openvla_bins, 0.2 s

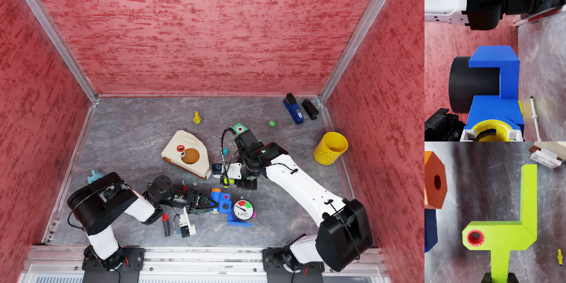R 87 138 839, -29 43 85, 6 -88 47, 9. L 6 216 800, 98 19 -5, -5 48 88, 36. Camera 924, -1 -52 -85

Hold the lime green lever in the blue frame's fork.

127 132 125 128 128 128 0 128 128 128 128 128 128 0
